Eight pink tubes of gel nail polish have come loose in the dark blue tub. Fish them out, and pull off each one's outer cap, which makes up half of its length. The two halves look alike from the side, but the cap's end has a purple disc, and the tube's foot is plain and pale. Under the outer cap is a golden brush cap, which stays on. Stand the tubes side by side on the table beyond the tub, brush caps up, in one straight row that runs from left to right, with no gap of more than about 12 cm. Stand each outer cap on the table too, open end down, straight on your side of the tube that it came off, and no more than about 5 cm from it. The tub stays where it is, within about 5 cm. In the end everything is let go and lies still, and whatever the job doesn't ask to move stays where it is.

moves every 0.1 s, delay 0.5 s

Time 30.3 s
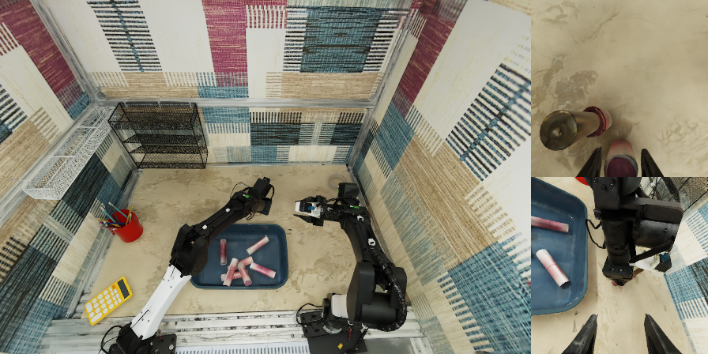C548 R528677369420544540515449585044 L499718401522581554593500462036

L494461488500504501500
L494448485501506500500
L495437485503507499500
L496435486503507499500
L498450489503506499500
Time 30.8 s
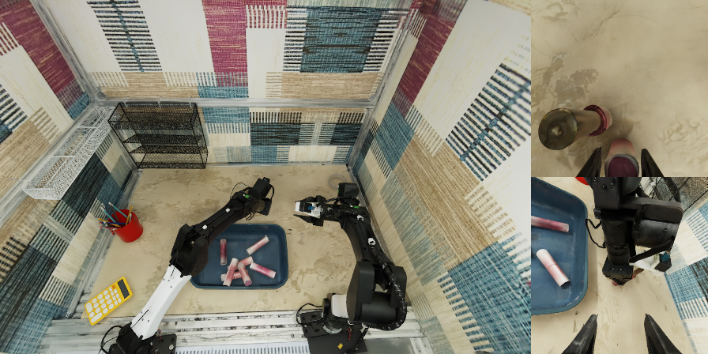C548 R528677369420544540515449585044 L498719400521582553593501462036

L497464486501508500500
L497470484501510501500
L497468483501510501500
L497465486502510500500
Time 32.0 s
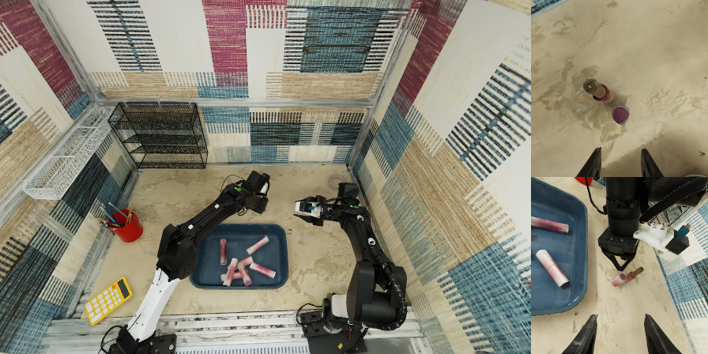C548 R528677369419543540515449585044 L495702391526584548585503448036

L499476496503503498500
L499477496503502498500
L500479497503502498500
L500485498
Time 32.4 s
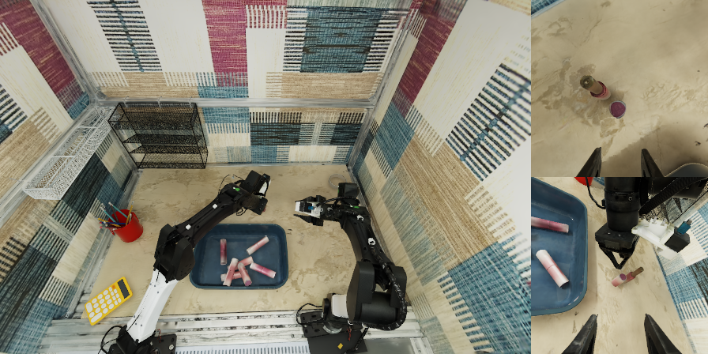C548 R528677369419543540515449585044 L495701390527584547583503445036

L500495498
L500504499
L500507499
L501504500
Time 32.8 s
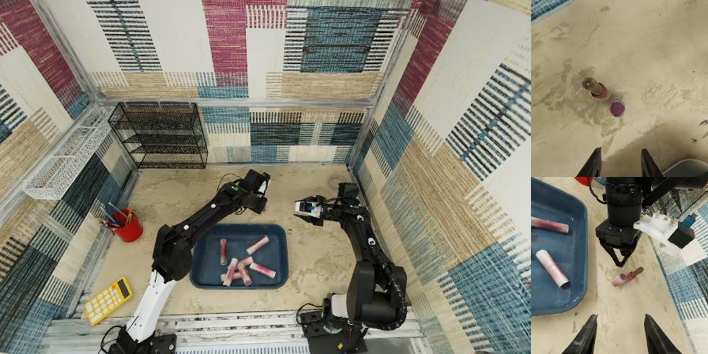C548 R528677369419543540515449585044 L495696389530583548583503444036

L501503501
L501503501
L501503501
L501502501
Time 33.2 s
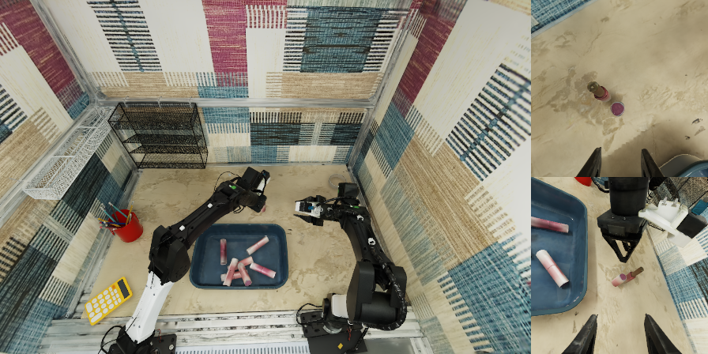C548 R528677369419543540515449585044 L494694389530582548582503443036

L501502501
L501502501
L501502501
L501502501
L501502501
L501502501
L498497490500508501500
L496493480500516503500
L495491470499523504500
L494480466501527503500
L494473466503529501500
L493475464503530501500
L494482464502530502500
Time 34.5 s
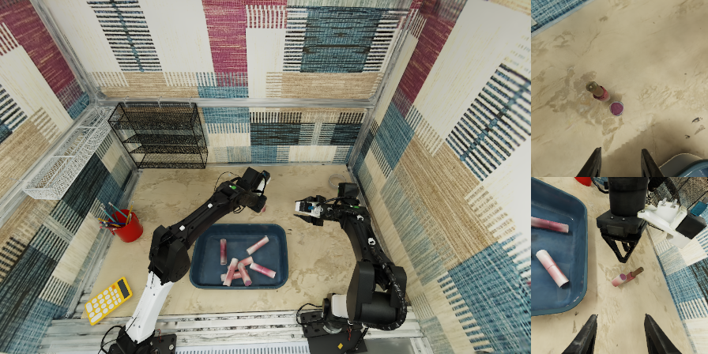C548 R528677369419543540515449585044 L494697387531584545579504439036

L494488463501531502500
L494492461500531503500
L493493460500531503500
L492491460500531503500
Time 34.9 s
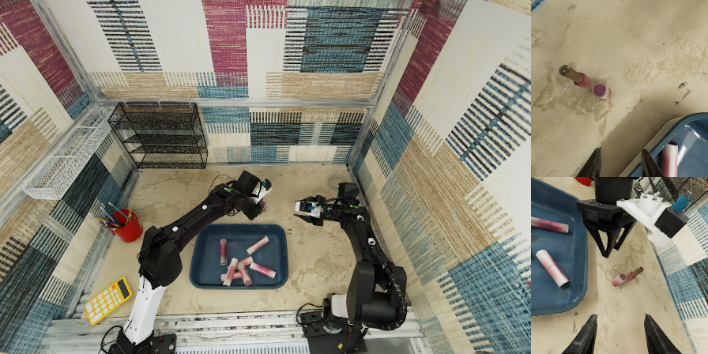C548 R528677369419543540515449585044 L492694378539585536561506421036

L492490459500531503500
L491490458500531502500
L490491456499531503500
L490492455499532503500
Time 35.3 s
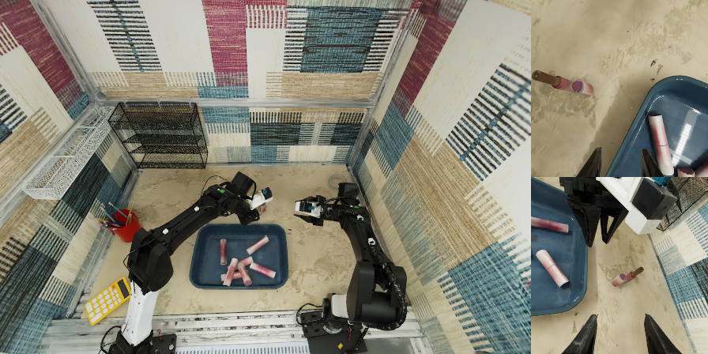C548 R528677369419543540515449585044 L491693369544587524536507407036

L490492455499532503500
L489492455498532503500
L489492453498531503500
L490492452497532503500
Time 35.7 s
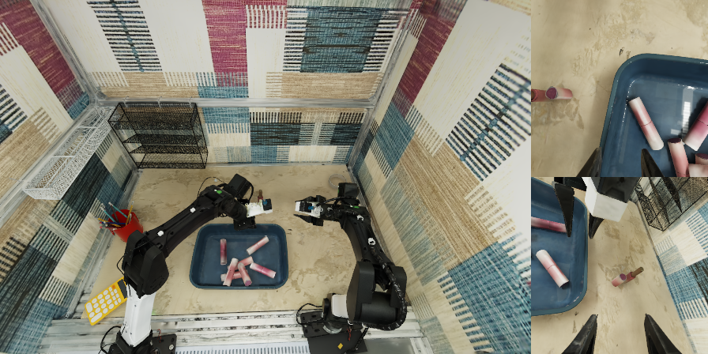C548 R528677369419543540515449585044 L489693361546588511508508401036

L492491451498532502500
L492491450497532502500
L492490452497532502500
L491491453497532503500
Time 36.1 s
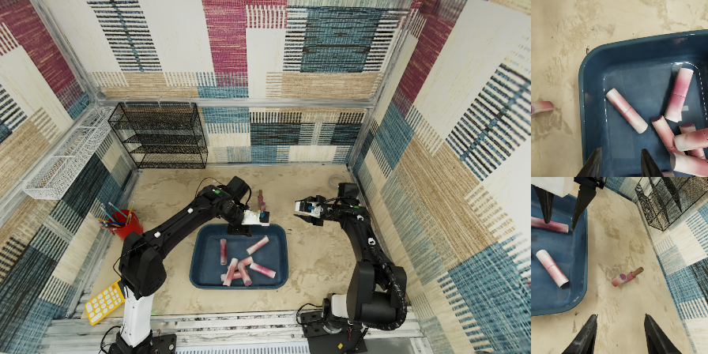C548 R528677369419543540515449585044 L486693353543590499480508402036

L490492454497532503500
L491494457497531503500
L490497459497531503500
L490501464497529504500
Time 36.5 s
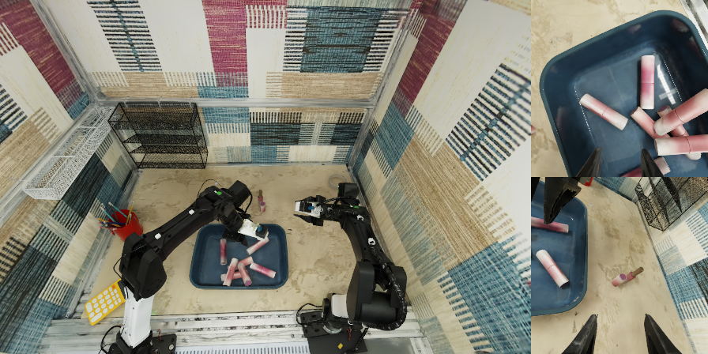C548 R528677369419543540515449585044 L485694343538592486453507412036

L490505470497527504500
L490508475497523505500
L491511480496518505500
L491513484496514505500
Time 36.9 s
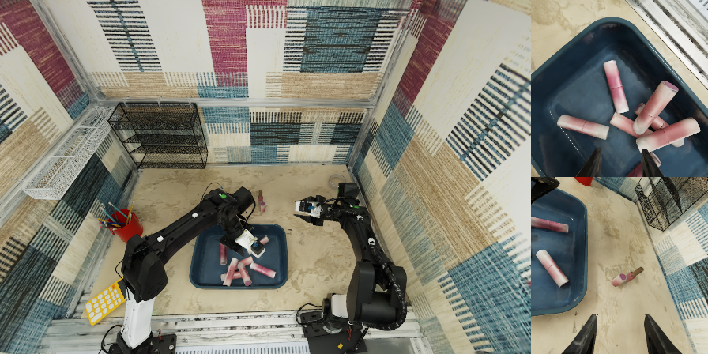C548 R528677369419543540515449585044 L484694334530592476429505430036

L492513486495511505500
L492512487495510505500
L493513486495510506500
L493512486495509505500
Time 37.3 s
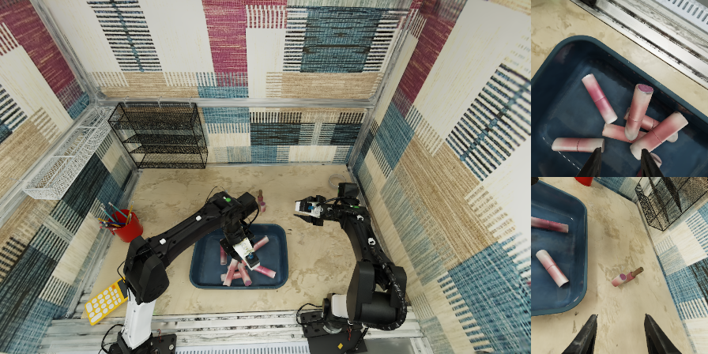C548 R528677369419543540515449585044 L483695329523593472415505447036

L493507485495506505500
L493504486495504504500
L493503486495503504500
L493503486495502504500
